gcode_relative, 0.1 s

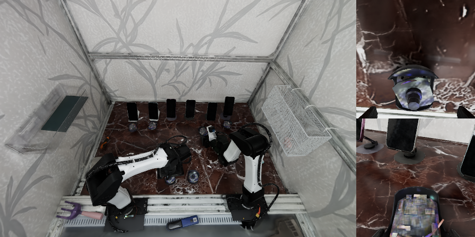R 408 -153 22, 89 35 -31, 36 -93 0, 63. L 132 85 70, 0 -1 -100, 10 -99 1, 84. Camera -122 76 854, 63 -5 -78, -4 -100 3

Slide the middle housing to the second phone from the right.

T1 G91 G1 X3.1 Y-8.1 Z-1.9 A-0.3 B0.3 C-1.0 S58.0
T2 G91 G1 X-0.6 Y-0.1 Z0.0 A0.1 B0.0 C-0.3 S84.5
